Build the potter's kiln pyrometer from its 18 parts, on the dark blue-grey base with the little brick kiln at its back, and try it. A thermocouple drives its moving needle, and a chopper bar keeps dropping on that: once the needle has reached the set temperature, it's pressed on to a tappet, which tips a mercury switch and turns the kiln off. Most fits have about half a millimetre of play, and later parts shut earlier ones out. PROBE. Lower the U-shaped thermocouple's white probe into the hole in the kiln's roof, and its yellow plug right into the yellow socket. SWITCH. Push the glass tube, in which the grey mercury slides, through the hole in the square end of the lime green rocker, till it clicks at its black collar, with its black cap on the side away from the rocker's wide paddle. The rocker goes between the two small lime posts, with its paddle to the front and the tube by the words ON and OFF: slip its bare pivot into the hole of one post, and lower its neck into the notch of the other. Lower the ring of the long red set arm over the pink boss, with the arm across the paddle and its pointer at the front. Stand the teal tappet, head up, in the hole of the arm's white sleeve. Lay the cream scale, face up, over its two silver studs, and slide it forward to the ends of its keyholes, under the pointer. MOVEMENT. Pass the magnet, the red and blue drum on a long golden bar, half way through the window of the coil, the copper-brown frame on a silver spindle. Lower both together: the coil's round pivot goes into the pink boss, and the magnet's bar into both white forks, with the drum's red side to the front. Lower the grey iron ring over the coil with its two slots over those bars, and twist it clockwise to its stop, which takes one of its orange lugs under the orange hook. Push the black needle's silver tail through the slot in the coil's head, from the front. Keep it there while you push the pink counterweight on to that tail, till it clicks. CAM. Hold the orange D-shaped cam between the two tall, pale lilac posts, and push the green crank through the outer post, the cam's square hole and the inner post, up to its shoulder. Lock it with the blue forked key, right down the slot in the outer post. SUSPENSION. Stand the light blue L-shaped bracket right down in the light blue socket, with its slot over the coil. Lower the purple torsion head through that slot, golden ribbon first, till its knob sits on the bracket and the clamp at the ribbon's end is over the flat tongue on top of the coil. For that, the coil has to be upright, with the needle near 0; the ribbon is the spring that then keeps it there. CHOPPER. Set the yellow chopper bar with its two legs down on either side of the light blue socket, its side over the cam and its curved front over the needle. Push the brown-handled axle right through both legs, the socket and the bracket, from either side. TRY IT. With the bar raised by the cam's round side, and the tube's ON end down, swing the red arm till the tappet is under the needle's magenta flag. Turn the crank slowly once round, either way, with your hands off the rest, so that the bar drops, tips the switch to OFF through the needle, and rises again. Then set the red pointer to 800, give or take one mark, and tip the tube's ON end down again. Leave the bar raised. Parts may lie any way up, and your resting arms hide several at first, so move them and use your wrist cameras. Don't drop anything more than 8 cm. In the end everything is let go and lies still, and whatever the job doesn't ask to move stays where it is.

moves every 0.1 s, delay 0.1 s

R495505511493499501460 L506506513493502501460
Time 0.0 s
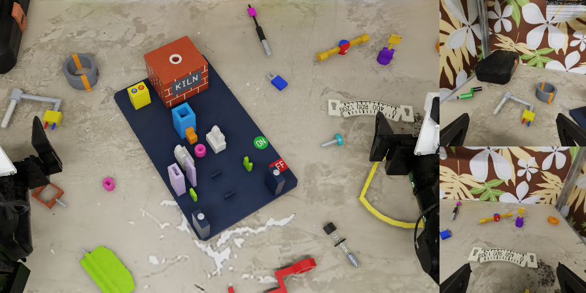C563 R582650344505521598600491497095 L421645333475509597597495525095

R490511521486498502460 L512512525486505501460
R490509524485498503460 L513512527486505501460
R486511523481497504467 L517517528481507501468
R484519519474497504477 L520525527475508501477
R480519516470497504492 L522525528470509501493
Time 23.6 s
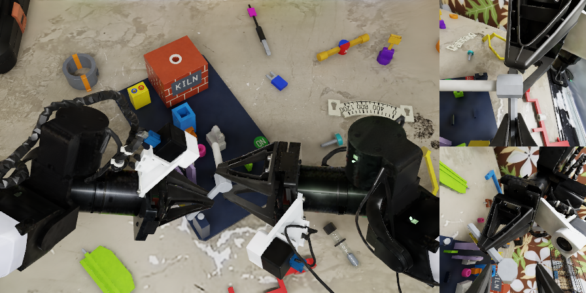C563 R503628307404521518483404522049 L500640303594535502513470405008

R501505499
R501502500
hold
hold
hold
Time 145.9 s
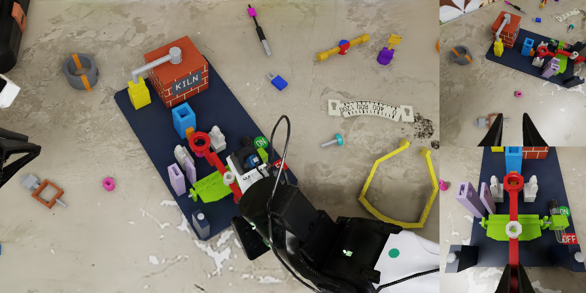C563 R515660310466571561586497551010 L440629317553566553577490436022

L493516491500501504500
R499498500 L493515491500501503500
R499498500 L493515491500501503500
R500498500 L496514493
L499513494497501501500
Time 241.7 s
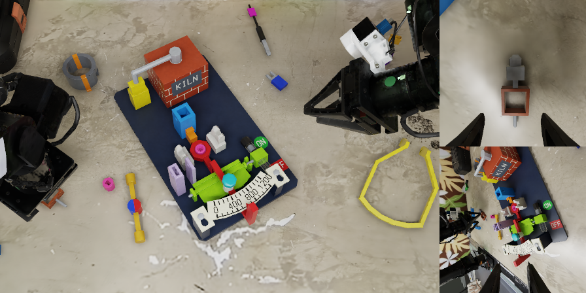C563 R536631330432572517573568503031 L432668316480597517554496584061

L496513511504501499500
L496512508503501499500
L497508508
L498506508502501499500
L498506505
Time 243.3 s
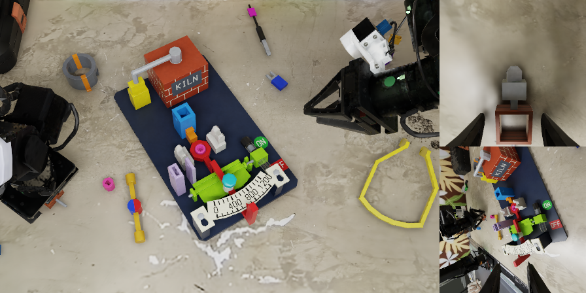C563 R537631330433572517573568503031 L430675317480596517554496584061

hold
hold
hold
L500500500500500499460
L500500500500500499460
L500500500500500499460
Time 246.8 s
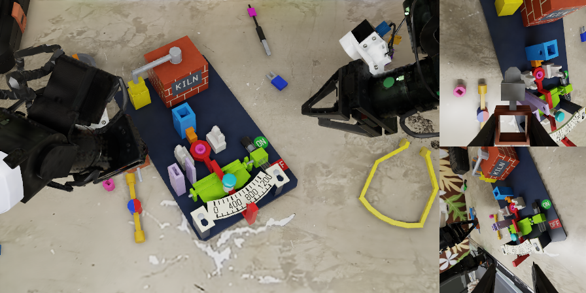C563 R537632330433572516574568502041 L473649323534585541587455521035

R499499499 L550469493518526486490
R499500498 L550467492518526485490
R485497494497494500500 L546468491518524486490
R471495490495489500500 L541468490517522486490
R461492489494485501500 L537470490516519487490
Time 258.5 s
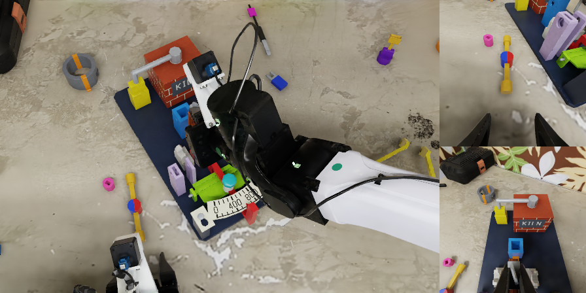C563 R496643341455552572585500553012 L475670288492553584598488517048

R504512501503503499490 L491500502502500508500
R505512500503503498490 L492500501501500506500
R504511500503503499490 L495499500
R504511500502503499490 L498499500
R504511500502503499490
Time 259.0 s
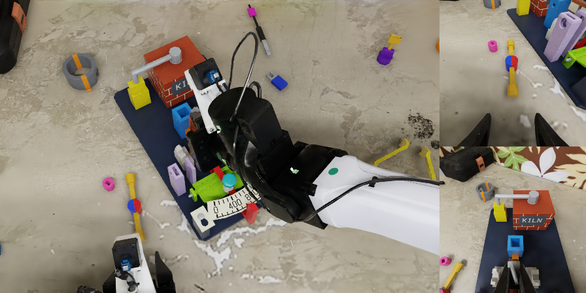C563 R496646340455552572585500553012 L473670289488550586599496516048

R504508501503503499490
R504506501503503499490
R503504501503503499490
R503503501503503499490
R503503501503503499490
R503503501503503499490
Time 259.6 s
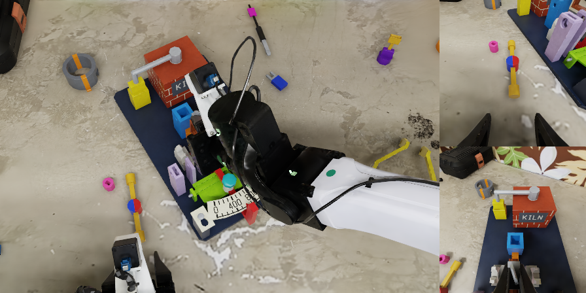C563 R496648340455553572585500553012 L472670289488550586599497516048

R503503502503502500490
R503502502
R502500502
R500498502
R500498501
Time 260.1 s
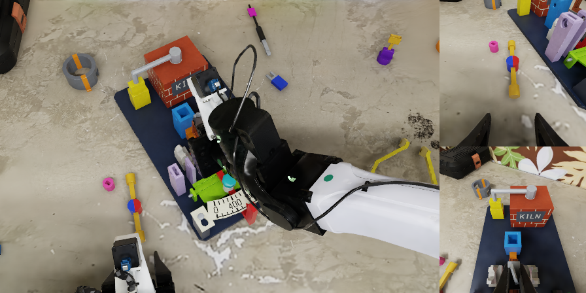C563 R497649340457551574586499551012 L472670289488550586599497516048

hold
hold
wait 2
L507504508500498497493
L513506515501496496493
L514506514501497496500
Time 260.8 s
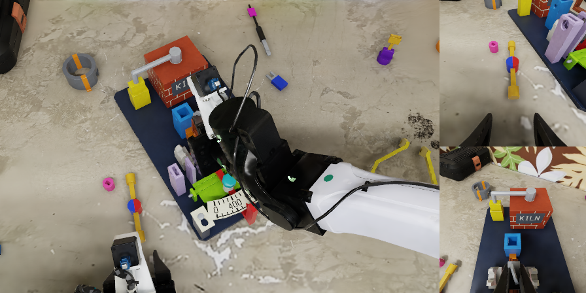C563 R497648341457550575586498551012 L472670289488550586599496517045

L511509513501500499500
L505510511
L500511512501502503500
L497512510500503504500
L498510508500502504500
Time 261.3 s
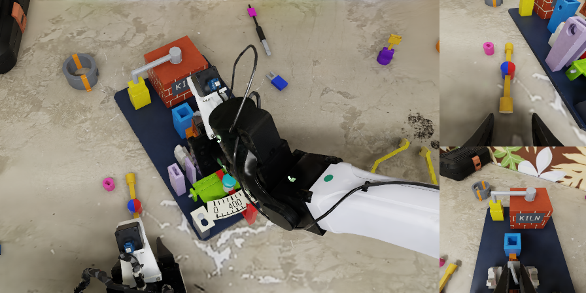C563 R497648341457550575586498551012 L474672295486550585598492521041

L497509506500502503500
L497508505500501503500
L495509504499500503500
L496509503499500503500
L497507502500501503500
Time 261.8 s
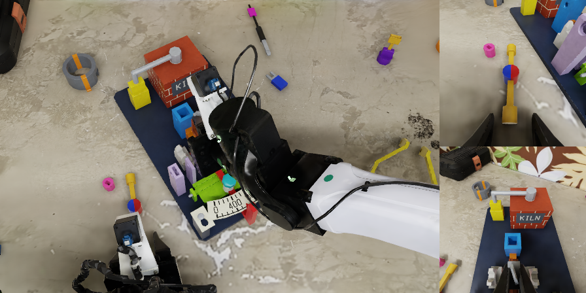C563 R497648341457551575586498551012 L472674298485550585598494521041

L497506501500501503500
L498505500500501503500
L499504500
L499504500
L499504500
L499504500
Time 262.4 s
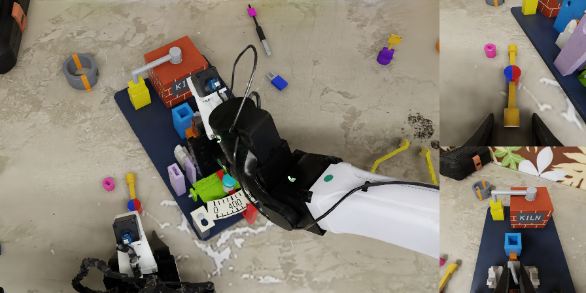C563 R497649340457551574586499551012 L471674298485550585598494521041

L499504500
L499502500
hold
hold
hold
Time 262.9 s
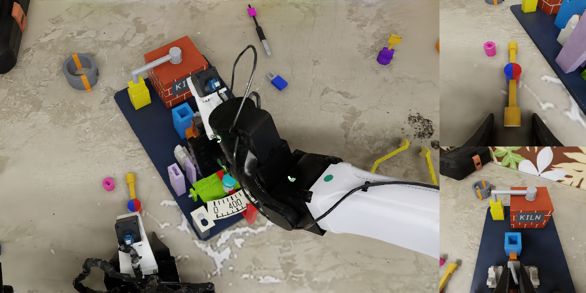C563 R497649340457551574586498551012 L471676298484550585598496520041

L500500500501500500460
L500500500500500500460
L500500500500500500480
L500499500500500500486
L500499500500500500486
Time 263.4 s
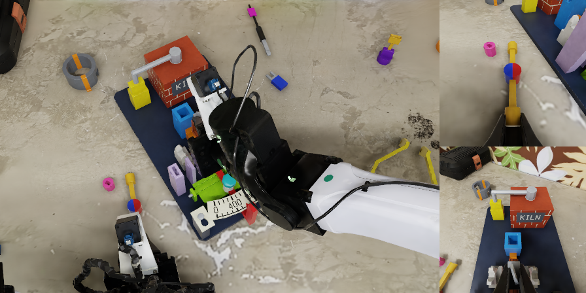C563 R497649340457551574586498551012 L471676298484550585598496520015

L500500500500500500486
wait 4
L499486500500500502490
L498472499499500505490
L499452499499500504490
L503437500499501502490
L495435500494503505490
L486439499489504510490
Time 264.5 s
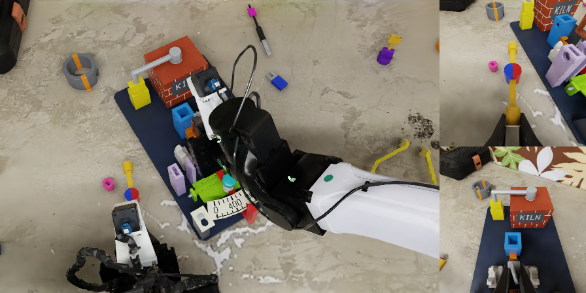C563 R497649340457551574586498551012 L472662299484550585598497520015

L475455502483508513490
L469470505479510513490
L464483504477515513490
L468488502477520512490
L479491501480526509490
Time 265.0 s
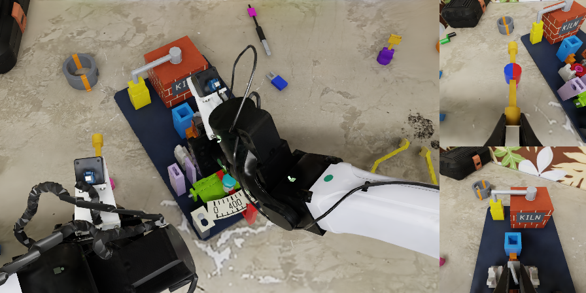C563 R497649340457551574586498551012 L460644302482561577598509515015

L487493501484530507490
L498499502487533505490
L508500505490535502490
L519502508493536498490
L526501511495537494490
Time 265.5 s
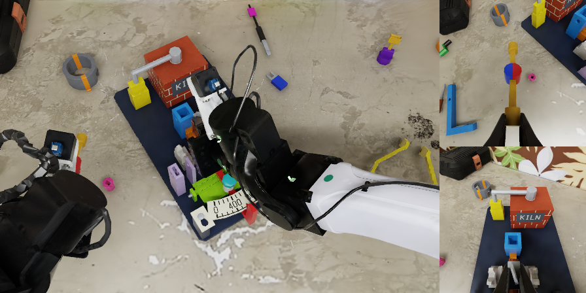C563 R497649340457551574586498551012 L449642304494574567597520487015

L533502514498537491490
L538500517501536488490
L542499518503535485490
L543498520505534483490
L542496520507533481490
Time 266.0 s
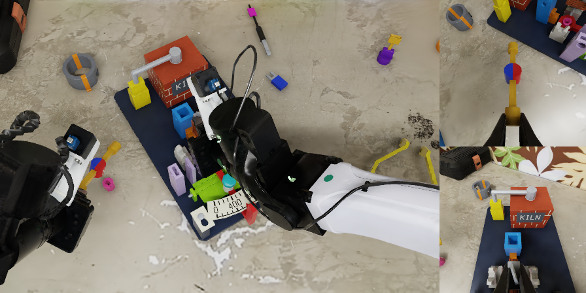C563 R497649340457551574586498551012 L452648308518580557588513455015

L542494521509532479490
L540490520511532478490
L538487519513532477490
L534483517516531477490
L531481515518531476490
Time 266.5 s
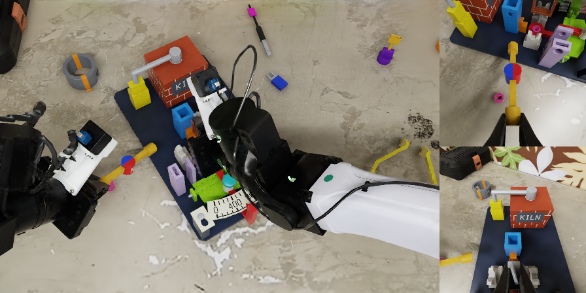C563 R497649340457551574586498551012 L458655315545575548574499433015

L527480513520529477490
L523479512522528477490
L520482508519522481490
L517484506516516486490
L515485503512512489490
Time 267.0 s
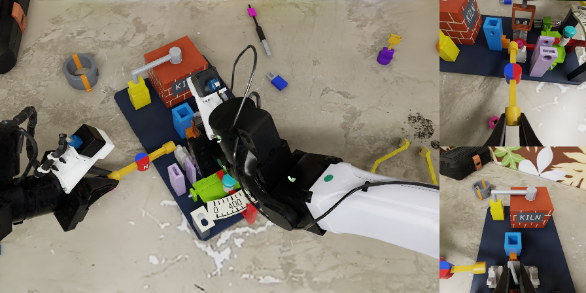C563 R497649340457551574586498551012 L461659318566561543558494419015

L511486503510509491490
L509488503508507492490
L508490502507506493490
L508491502506506493490
L507492502506505493490
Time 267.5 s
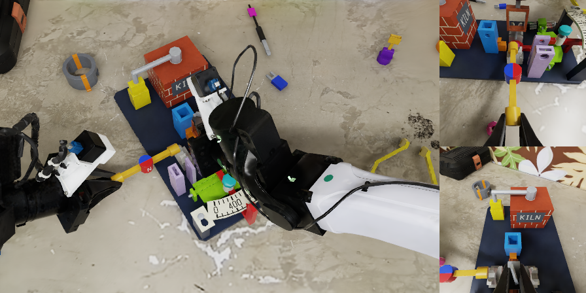C563 R497649340457551574586498551012 L462661319570557542554495416015

L507490503506505493490
L508488502506505494490
L508487502505505494490
L508487502505505494490
L508487502505505494490
L508487502505505494490
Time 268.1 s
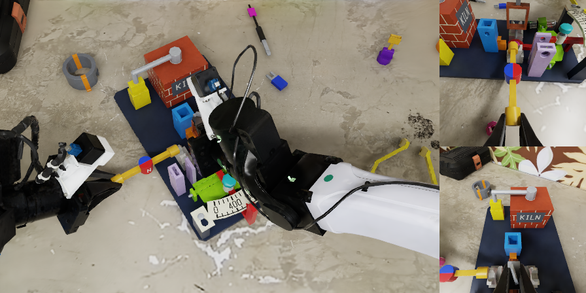C563 R497649340457551574586498551012 L462662319571556542554495416015

L508487502505505495490
L507489502504504496490
L505492501503503497490
L503495501502502498490
L502497500
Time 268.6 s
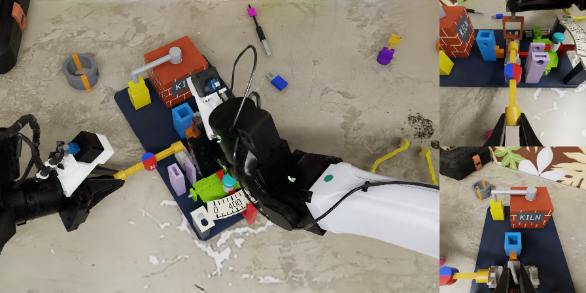C563 R497649340457551574586498551012 L463660319575552542551496414015

hold
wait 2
R500502500 L503501505500498501490
R499503500 L505501508
R499504500 L506502511501497501490
R499504501 L504501512501496501490
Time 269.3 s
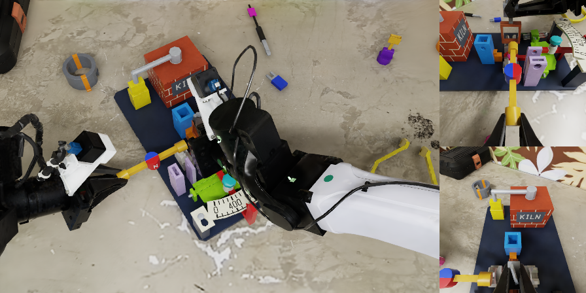C563 R497649340457551574586498551012 L465659319576550541549497413015

R499506501501499500490 L504500512502496501490
R499508501 L504501510501497501490
R499510501500499499490 L505502509
R498510501 L505503508
R497508501 L503501508
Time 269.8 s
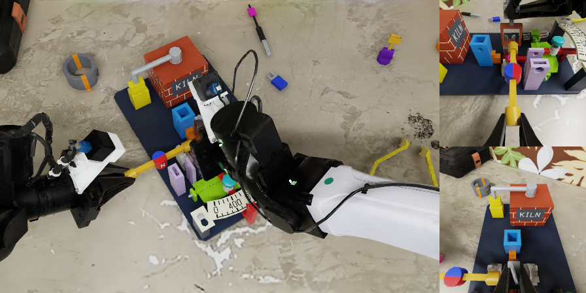C563 R498650340457551574586498551012 L467661321576550541549496413015

R497508501 L501499508501497501490
R497509501 L499499507501497501490
R497509501 L499499506
R497509501 L499499506
R498507501 L499500506
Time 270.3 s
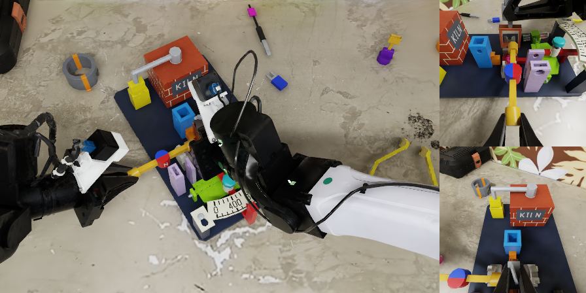C563 R497651340457551574586498551012 L468661321576550541549497413015

R499503500 L499500505
R499500500 L499499504
L499499502
hold
hold
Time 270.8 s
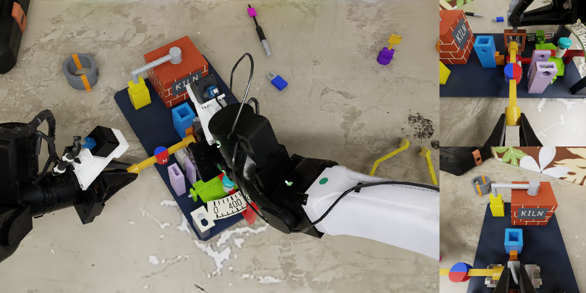C563 R497652340456551574585498552012 L468661323575551543551498414015

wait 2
L506497506501500499490
L512494512502499499490
L516494515
L516496515
L515498513
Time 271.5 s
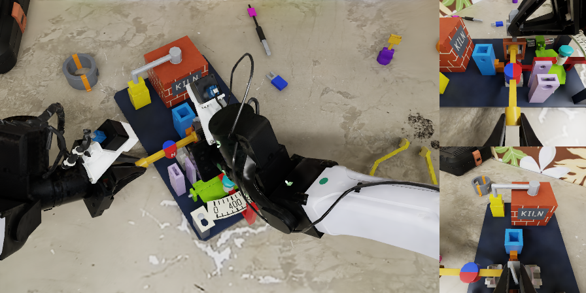C563 R497652340456551574585498552012 L472660325576550543550498413015

L514500512
L509500509
L507500508500499499490
L506500507
L508500506
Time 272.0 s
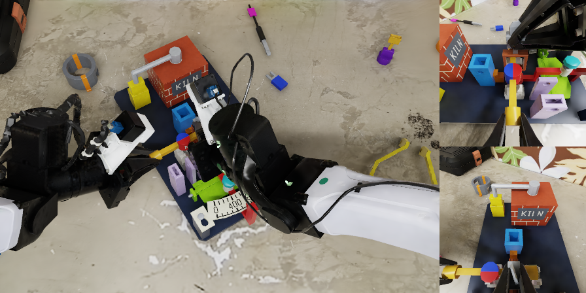C563 R497652340456551574585498552012 L477660329575550543551498414015

L508500505
L504503502500500500490
L501505499499500500490
L499505499
L499504499
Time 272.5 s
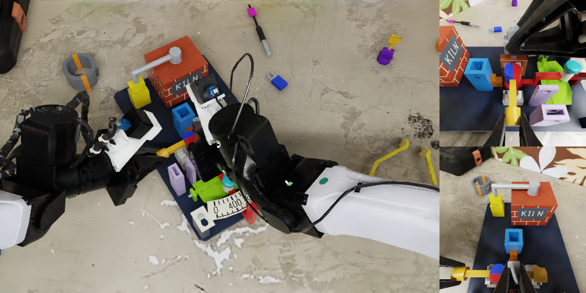C563 R497652340456551574585498552012 L479660329576550542550497413015

L499504499
L499504499
L499504499
L499503498
L499503498
L499503498
L498503498
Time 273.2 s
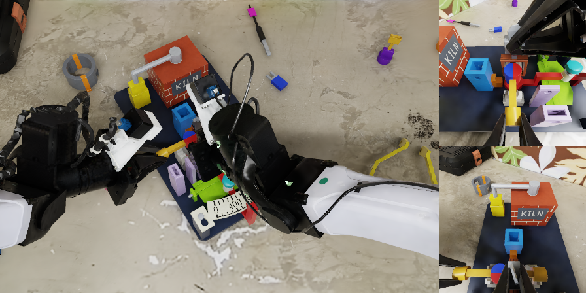C563 R497652340456551574585498552012 L479661330576549542550497413015

L499503497
L499503497
L500502498
hold
hold
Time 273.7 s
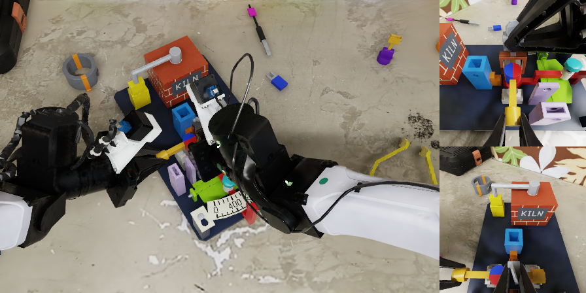C563 R497652340456551574585498552012 L479661329576550542550497413015

hold
L503500503500499501490
L505500505
L507499507
L506497508
L507493510503499501490
L508493510503499501490
L511493511503500501490
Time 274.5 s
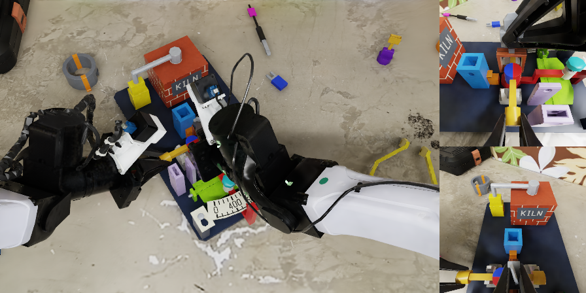C563 R497652340457551574586497552012 L481663329575551542550496414015

L510493510
R498499499 L508493508
R496499498 L506493507
R496499498 L505493506
R495499498 L505493506
R496499498 L505493506
R496499498 L505493506
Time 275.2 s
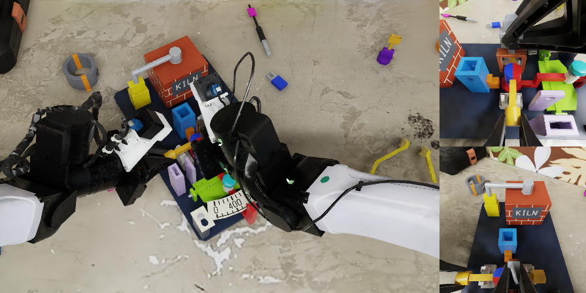C563 R499652341459552575587496550012 L482663330574552542551497414015

R495499497 L504493505
R494499497 L503493504
R494499496 L502493504
R494499496 L502493504503500499490
R496498498500499502490 L497496500
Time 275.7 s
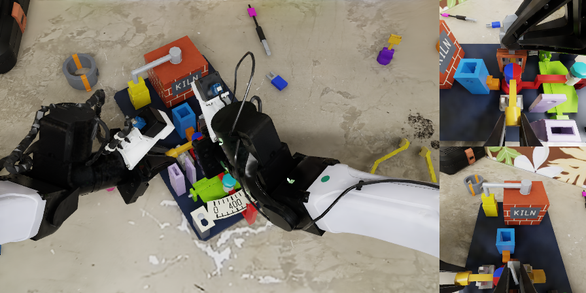C563 R499652342460552576587495549012 L483663331574553541551497414015

R497497500501500502490 L493497496
R498497501501501502490 L490498494503501499490
R499497501 L490499493
R498497501 L488498491503501499490
R498497500 L487497491
R498498500501501502490 L486497491
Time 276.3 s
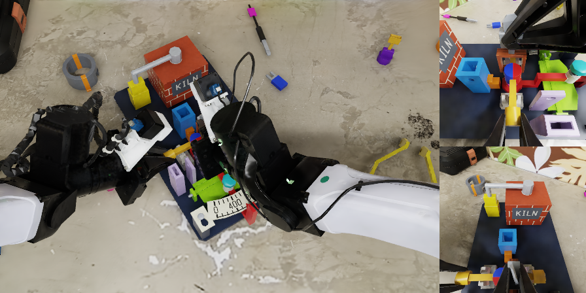C563 R498652341458551575586496550012 L482663330574552542551498414015

L488497492
R500500500500501501490 L492498493502501499490
R500501499500500500490 L496499494
R504501503 L495502494
R507501505501504498490 L494503494
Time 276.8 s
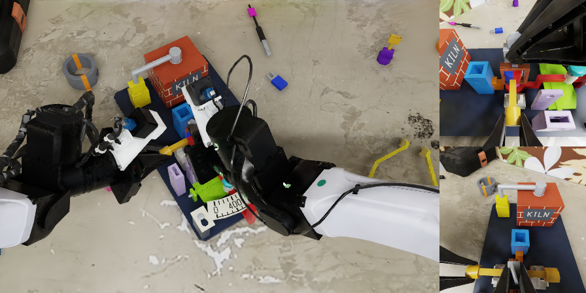C563 R495652339453551572584500555012 L481661331575549544550500413015

R509502506501505498490 L494503494
R511502507501505497490 L494504494
R511501508501506497490 L494504494
R511501508501506497490 L494504494
R510501507501505497490 L494504494
R510501507501505498490 L495504494
R508501506501504498490 L496503495
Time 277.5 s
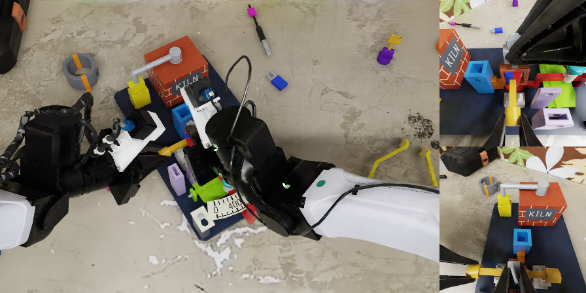C563 R494652339453551572584500555012 L480661330575549544550501413015

R506501504501503499490 L498503497
R503500502 L499502498
R502500501 L500502498
L500502498
L500502498
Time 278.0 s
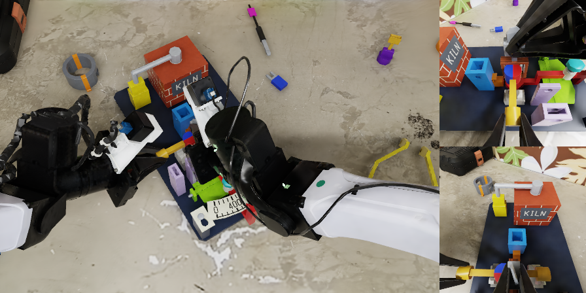C563 R496652339456551574585498552012 L479661329575550544550501414015

L500502498
hold
hold
hold
hold
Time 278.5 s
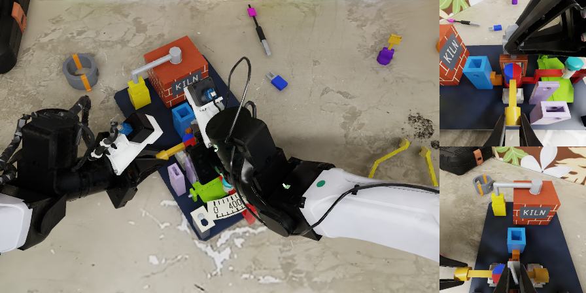C563 R496653339456551574585498552012 L479661329575550543550500413015

hold
L505498505500499499490
L508497509500498499490
L509497511
L511496513500497498490
L512497514500497498490
L512498514
L512498515
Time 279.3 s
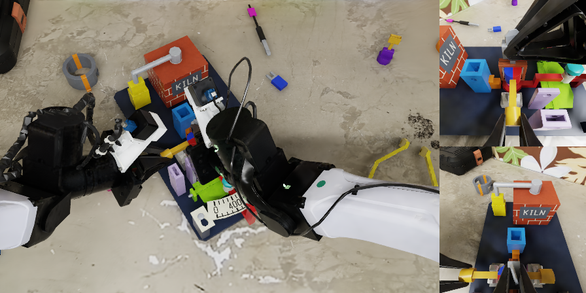C563 R496653339456551574585498552012 L481661330576550543550498414015

L510498514
L506498510501499500490
L502499506
L501500505
L502500504
L502500504
L502500504
L502500504
L503500504
L502500504
L501500505
L501499505
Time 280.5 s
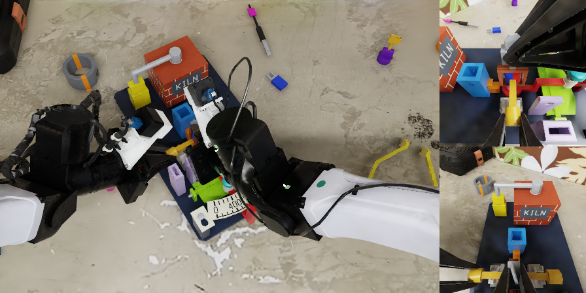C563 R496653339456551574585498553012 L483662331576550543550497414015

L501498504
L501497504
L501498502
hold
hold
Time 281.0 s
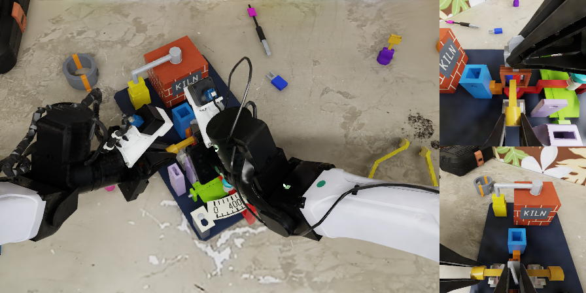C563 R496652339456551574585498552012 L483662332575549544551498414015

hold
hold
R502500502500501499490 L500500499501501500490
R504500504499502499490 L500499499502501501490
R504500504
R504500503
R502499502
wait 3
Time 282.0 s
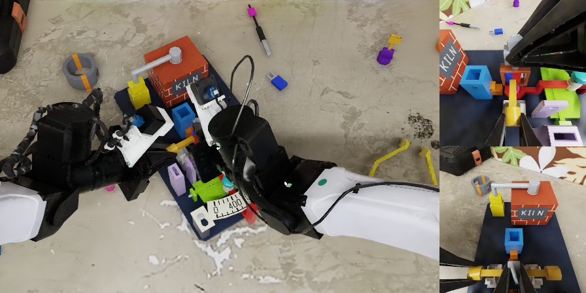C563 R497653340456551574586498552012 L483661332575549544551499414015

R500498501
R500498501
R500498501
R500498501
R500498501
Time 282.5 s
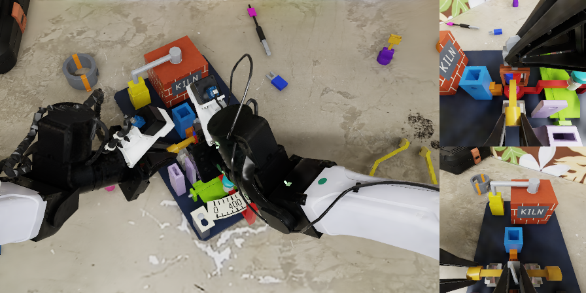C563 R497653340457552574586498552012 L483661332575549544550500414015

R500498501
R500498501
hold
hold
hold
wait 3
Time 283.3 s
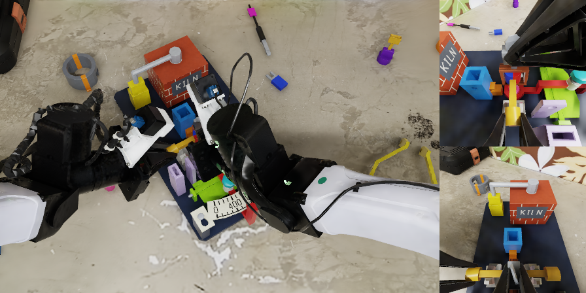C563 R497653340457552574586498551012 L483661332575549544550500414015

hold
R500498500
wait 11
R500501500501500500490 L500503499498500499490
R500504499502499500490 L500506499496499498490
R500506499 L501507499496499498490
R500508499 L502508499497500498490
R501512498 L502509500
R501515496 L501510500
R500517496499497498490 L501511499
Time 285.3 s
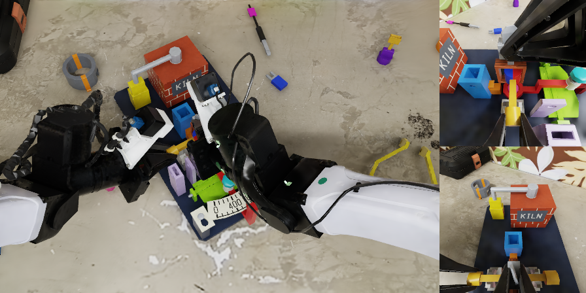C563 R497651341456550575586499551012 L483662331575549544551498414015

R497517495500490498490 L501512499
R495517494500483498490 L501513500
R494518492500477498490 L501513500
R492519489500474498490 L500513499
R491518487501473499490 L500513499
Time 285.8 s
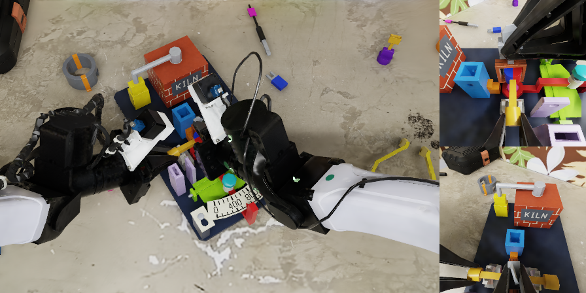C563 R497653341448550569579498561012 L484664332576548544551498414015

R493519488500474498490 L500513499
R500500500500500500490 L500500500500500500490
R500500500500500500490 L500500500
R502501502
hold
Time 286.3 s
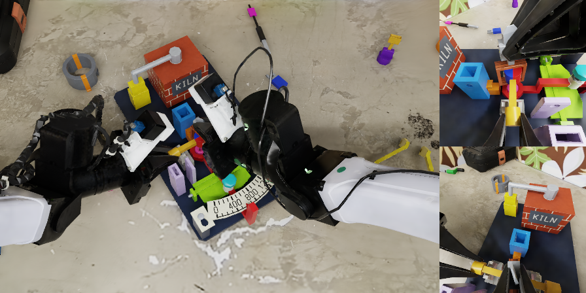C563 R496653341439549562571498571012 L484664332576547544550499414015

hold
R499498499500506500490 L499498501
R500495499499512500490 L499495502499500502490
R502494501499517499490 L500493502
R502493501499518499490 L500491503
R500493500500515500490 L501489505
